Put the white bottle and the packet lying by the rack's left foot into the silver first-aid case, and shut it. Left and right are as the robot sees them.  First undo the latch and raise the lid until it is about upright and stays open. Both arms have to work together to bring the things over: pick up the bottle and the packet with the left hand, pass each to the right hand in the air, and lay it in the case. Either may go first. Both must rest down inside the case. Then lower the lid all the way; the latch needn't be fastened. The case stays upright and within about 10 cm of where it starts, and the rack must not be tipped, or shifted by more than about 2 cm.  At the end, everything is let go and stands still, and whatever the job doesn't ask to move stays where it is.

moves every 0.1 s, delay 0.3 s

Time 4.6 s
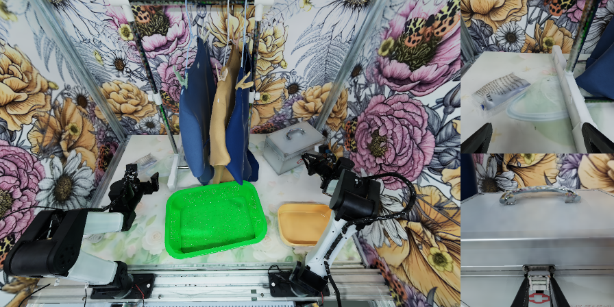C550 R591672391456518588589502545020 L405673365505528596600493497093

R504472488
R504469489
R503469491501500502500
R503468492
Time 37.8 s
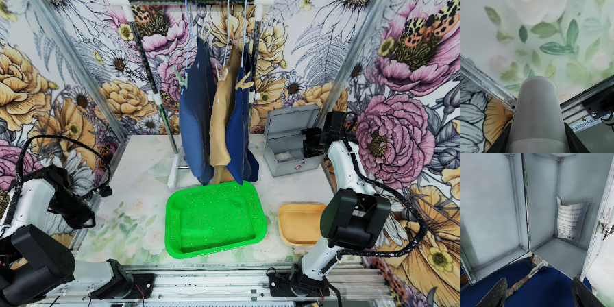C550 R576645382482572568515570430067 L372669309501600492580495440049

R476482433530486494500 L573457543526494468490
R456489444525487496500 L574458542526494469490
R445495452519488499500 L575459542528493470490
R441497458517490500500 L577467533527492471490
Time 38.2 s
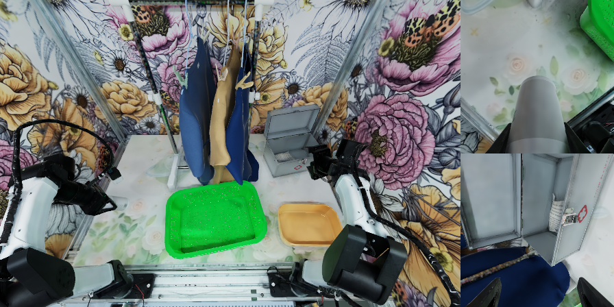C550 R577647361478557579524582448079 L396654321529594520578489439049

R440498461515492501500 L576475527526490472490
R444498465515496503500 L575481519525489472490
R449497469514501505500 L574481516526488472490
R448494477514505511500 L572480511527487472490
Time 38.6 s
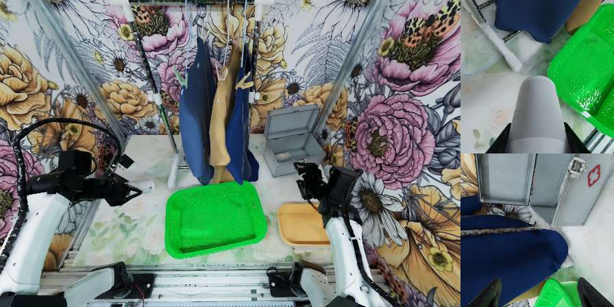C550 R560647344469543585531589466079 L421644329549576543577486437049

R448492483514508517500 L571477510528486471490
R443492489511508523500 L570477506527487470490
R441495493507508527500 L570476504526487468490
R446499496504507524500 L562481501522490472490
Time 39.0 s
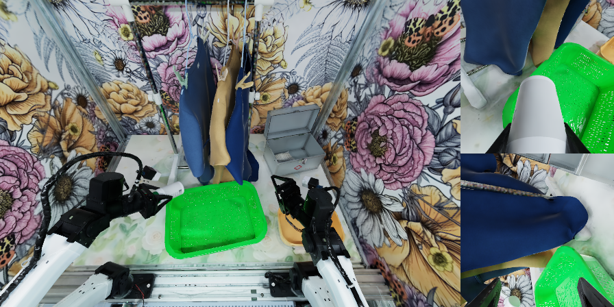C550 R536647332457530585530594482079 L448646323565554554572481433049

R451502497501505521500 L555484500519492475490
R466506496500503514500 L540495500512494484490
R475509494500500508500 L529503497508497491490
R489503495501501506500 L514494501507497493490
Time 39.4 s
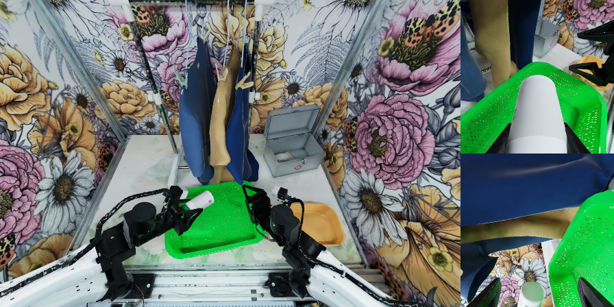C550 R510651326447523582518597485079 L474651315575533557565479427049

R497499498502501505500 L505490505506496493490
R503497499502502504500 L499488508505495493490
R504498499502502504500 L498490507505496494490
R504499499502502503500 L498493506504497495490
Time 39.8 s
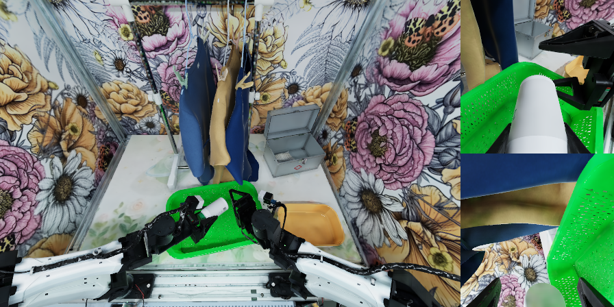C550 R501656324445524580515597481079 L484656312577529557563480425049

R504499499502502503500 L498494505503497496490
R503500498501501503500 L499495505503498496490
R502499498 L500494504503498496490
R501498499 L500495503502499497490
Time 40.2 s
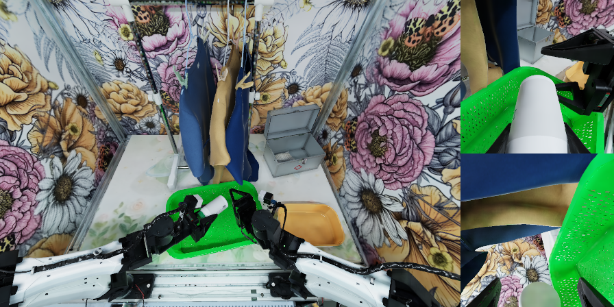C550 R501655325446523581514597482079 L484654313576526559564480426049

L500495502
L500496501
hold
hold
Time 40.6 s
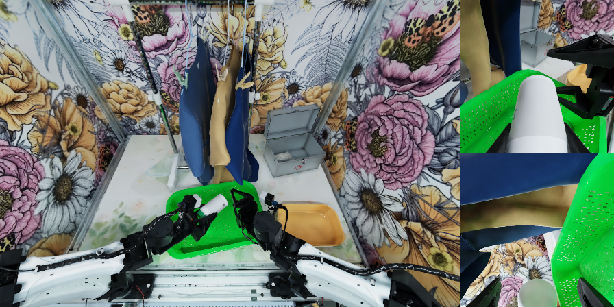C550 R502655324446520582511598483079 L483654314576523561565480427049

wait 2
R490496501501503501500
R480492503502506504500
R469493500502505503500
R465487499502505504500
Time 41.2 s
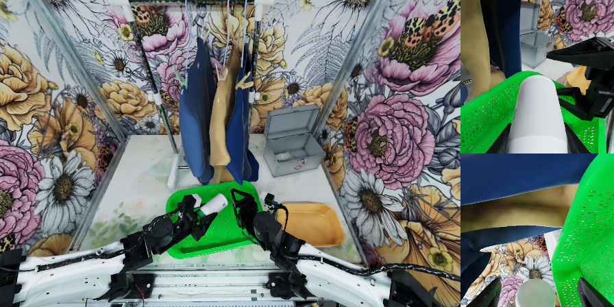C550 R502655324446520582511598483079 L484653314576522561565479427049

R470483495502503504500
R471485490502500503500 L502497500
R483489495501500502500 L502497500
R490492499501500501500 L501497500
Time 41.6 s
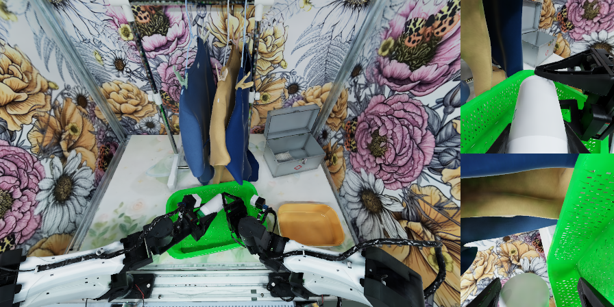C550 R492658322448522583513598482079 L483654314575523562566480427049

R495491502501501501494 L501497500
R495491503501501501494 L501497500
R495491503501501501489 L501497500
R495491503501501501492 L501497500
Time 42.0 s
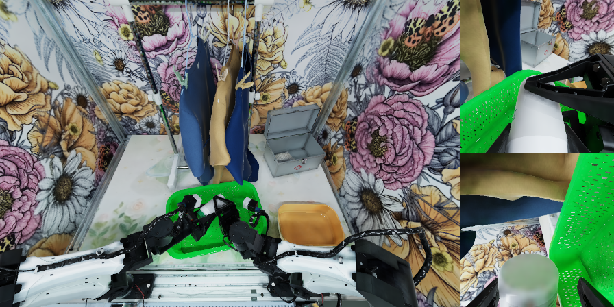C550 R487658319446522581513598483079 L483654314576523561565480427049

R496491503501501501460 L500497501
R496492503501501501460 L500497501
R497498502500500499460 L501496501
R498499501500500499460 L501497500
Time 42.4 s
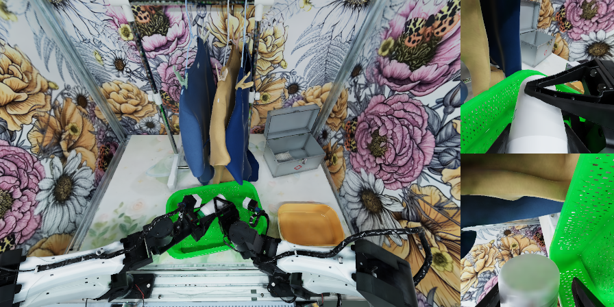C550 R487657319446521582512598483059 L483654314576523561565480427049

R496501498499497498460 L500500501500499501524
R493503496499495497460 L498502502500499502524
R501504502499492496490 L492505496499499503522
R509503509499491496490 L485513491498498505500
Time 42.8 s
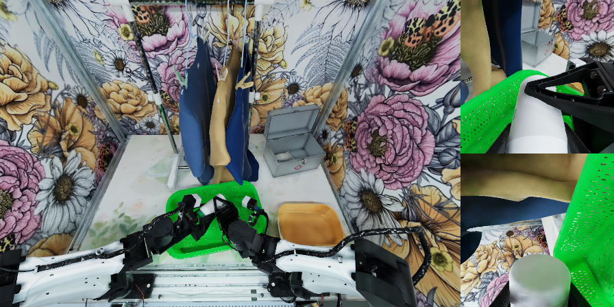C550 R486655320447520582512598484049 L483654314576523561565479427049

R525507515498490491490 L478518487496498507500
R539513518497491486490 L473528484493498510500
R553514505497488478490 L465541491489495516500
R561517491497485470490 L458549497485493519500
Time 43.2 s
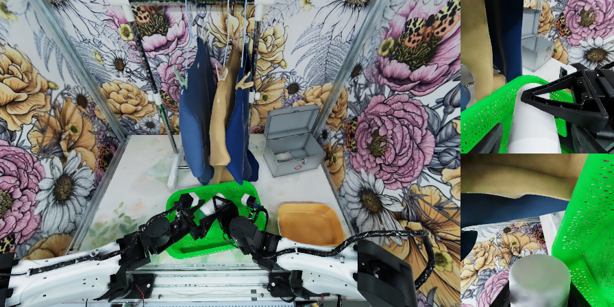C550 R486656321444522580514598483049 L483650314576520562565479427071

R563507478500482468490 L454546505484490519500
R561499473503479467490 L453541510484488518500
R559486481508479467490 L462529511488489514500
R558474489513479468490 L471516511492491509500
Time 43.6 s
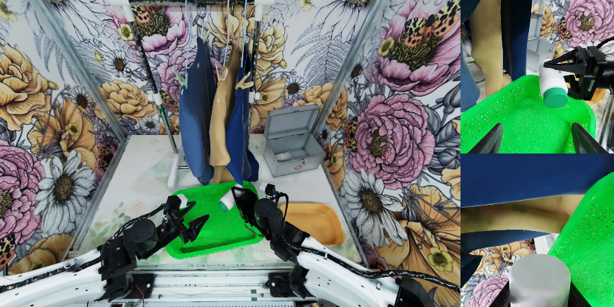C550 R507653328446531578530594483049 L474646311574520564568478430071

R561474506516482465490 L483515506493495507500
R561477519517484461490 L490518501494498507500
R559484535516485458490 L496521497493500507500
R559486546516487456490 L496522497493500507500
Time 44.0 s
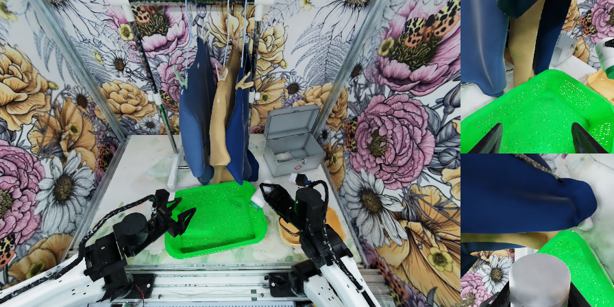C550 R533643328454539579557582492049 L462647317564527572577478440071

R558486552515488457490 L496521497494500506500
R560485555514490457490 L497520497494500506500
R557481559514491461490 L497518498495500505500
R554481563513491464490 L497514499496500504500
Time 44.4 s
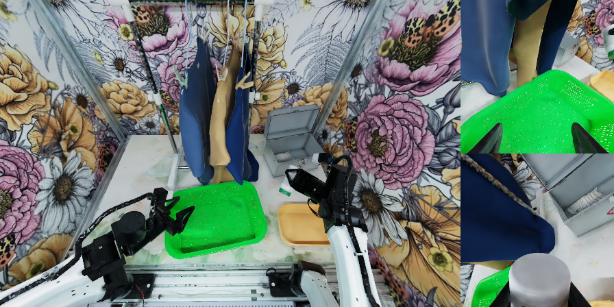C550 R558641342468550580583555499049 L462647317563529572578478441071

R547489566509492471490 L498509499498499502500
R542496567505492476490 L499506499
R535498569503492482490 L500504499
R531499569502492485490 L499503500
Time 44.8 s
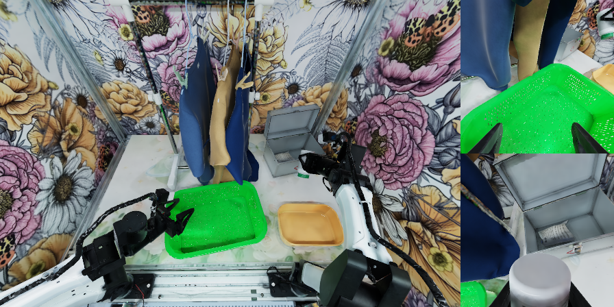C550 R574640359477555580596528508049 L461650317562533571578479441071

R524499561501493489490 L499503500
R519499553501494491490 L499503500
R514497538502496494490 L499503500
R508494529503496497490
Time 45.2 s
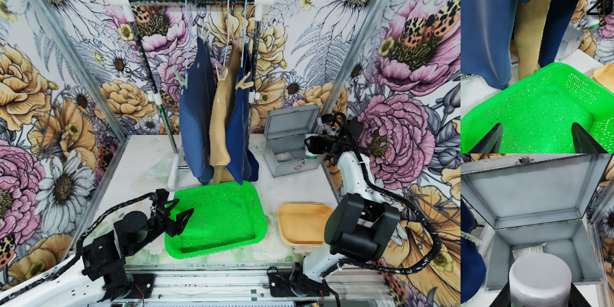C550 R588641386483558580598508516049 L461651317562534571579479442071

R502495515502497499490
R499495507502497500490
R496498501
R496498500
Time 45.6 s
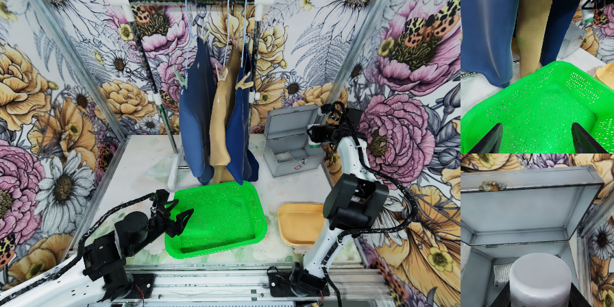C550 R594640400484558580598502518049 L460652317561535572579479443071

R496498500
R496498500
R496498500
R496498500
R497499500
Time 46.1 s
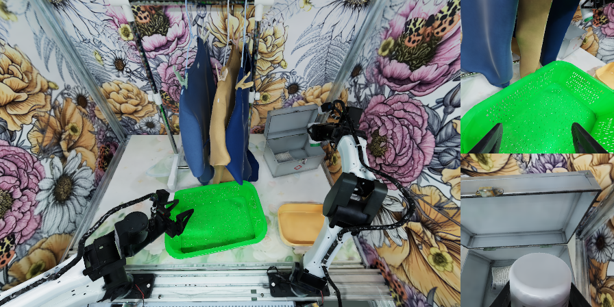C550 R594640401484558580598501518049 L460652317561535572579479443071

hold
hold
hold
hold
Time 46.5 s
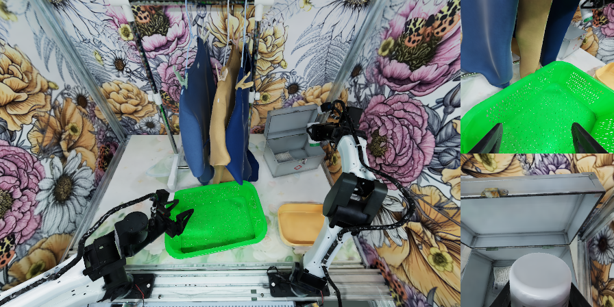C550 R593640401483557580598502520049 L460652317561535572579479443071

hold
R502507510499502498490
R503515519499502496490
R503535526496502495490
R504552528494502495490
R504564518490503495490
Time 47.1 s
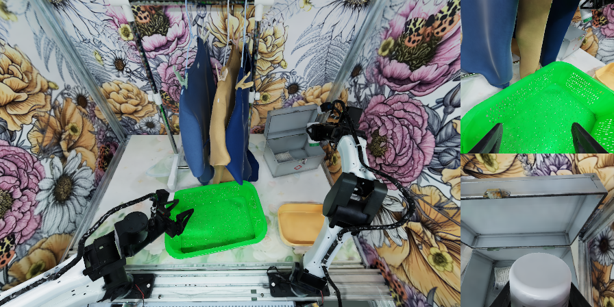C550 R593640402482557580598502521049 L460652317561534572579479443071

R505567508487503495490
R505560500486503495490
R505557496484502496490
R505557493482502496490
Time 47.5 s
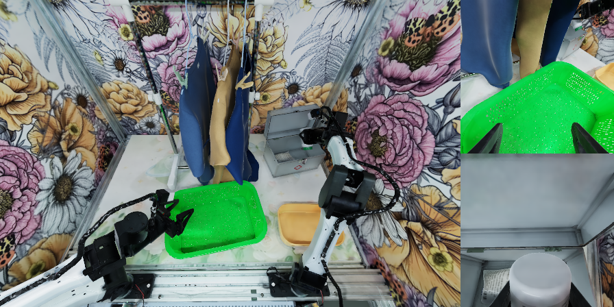C550 R591656408483564575598501522049 L460652317561534572579479443071

R504557492480502496490
R503550494481502496490
R503544496482502495490
R502535497486502496490
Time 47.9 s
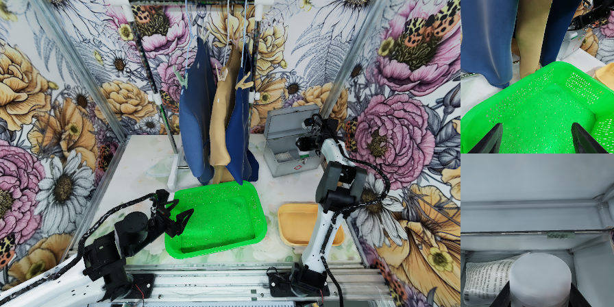C550 R591673408485574566598501521049 L460652317561534572579479443071

R502530497488501497490
R503519497492501498490
R503510499495501499490
R503506498497502499490
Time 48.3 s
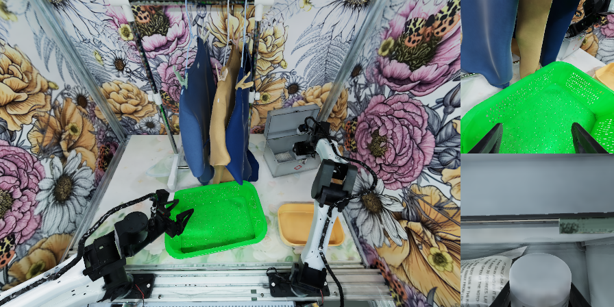C550 R591684409487582556598501521049 L460652317561534572579479443071

R503505497497502499490
R503506497497502499518
R503506497497501499518
R503506497497501499517
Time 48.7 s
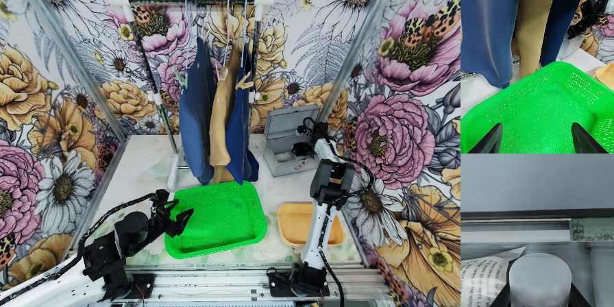C550 R591686410487583554598501522049 L460652317561534572579479443071

R503506497497502499500
R501494497499501501500
R499482497502501503500
R498464497505501505500
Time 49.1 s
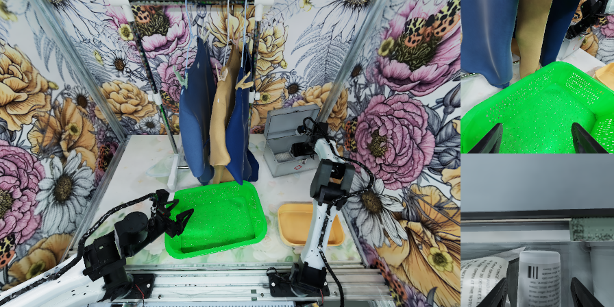C550 R591686410487583554598501522065 L460652317561534572579479443071

R498448497509502506500
R497430493511507510500
R497417490513511514500
R494415478511517521500
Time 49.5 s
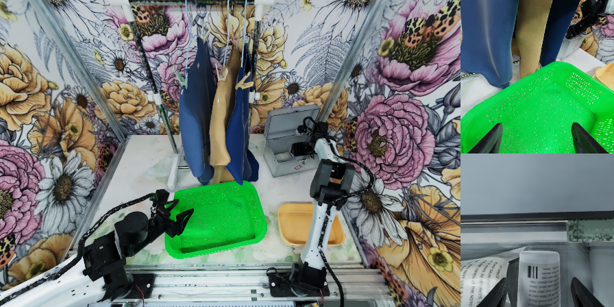C550 R591685410487583554598502521066 L460652317561534572579479443071

R494421468509523527500
R496436464505522527500
R497445467504520524500
R499459476504514516500
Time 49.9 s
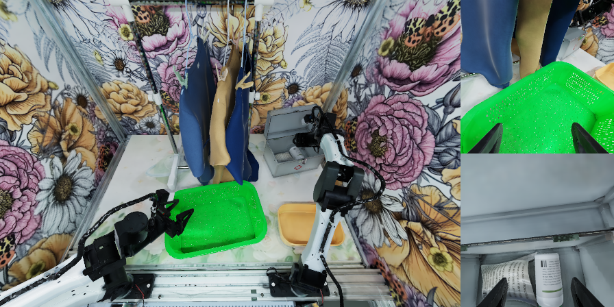C550 R588664407484575565599511512066 L460652317561534572579479443071

R499472479503509510500
R501484486502505506500
R502490490502503504500
R503492493502502503500
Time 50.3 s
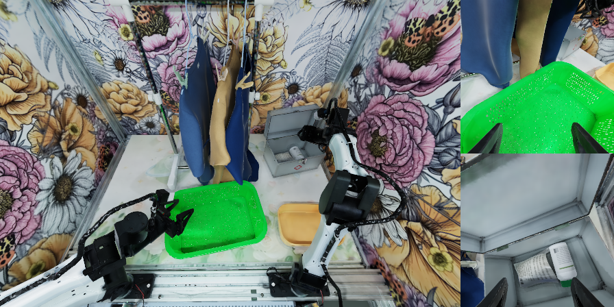C550 R587648399483569571596529495066 L460652317561534572579479443071

R503491493502502502500
R503489494502502502500
R503489494503502501500
R503489495
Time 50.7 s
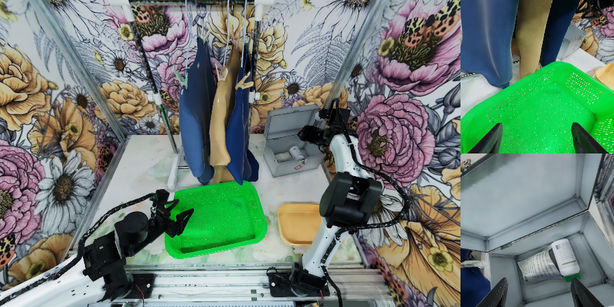C550 R586648397483569571595531493066 L460652317561534572579479443071

R502492497
R501495500
hold
R499503500
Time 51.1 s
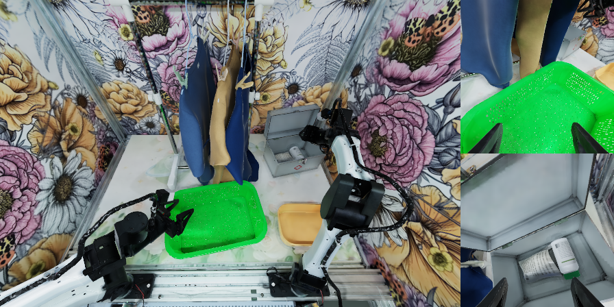C550 R587647396483568572594532491066 L460652317561534572579479443071

R500503500
R500502500
hold
hold
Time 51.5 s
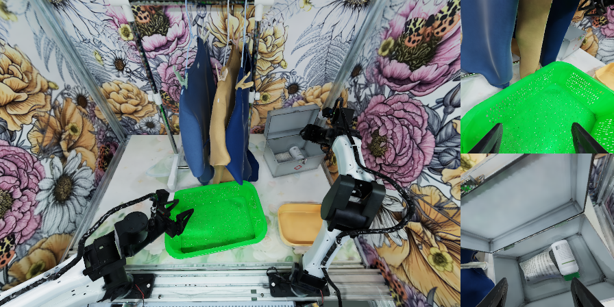C550 R587645396483566573594533492066 L460652317561534572579479443071

R494494507500509515528
R488487514500518531528
R481477525501528547515
R477469533502534557500
R470465539504536560500
